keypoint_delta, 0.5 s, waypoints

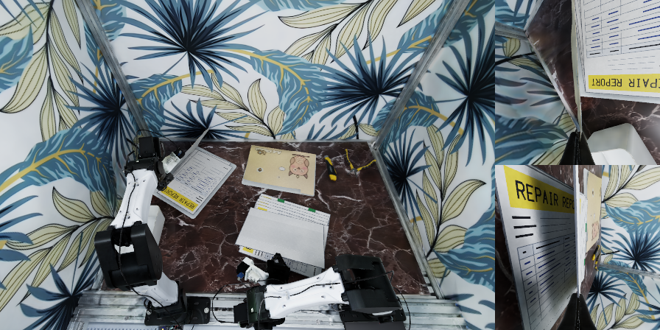R 88 769 236, 17 42 89, 10 -90 41, 1. L -329 705 506, -26 83 50, 69 52 -51, 2. Camera 896, -1 79 62, 100 1 0

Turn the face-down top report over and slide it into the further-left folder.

R531356569428487507432496503 L500500500497497502503502498
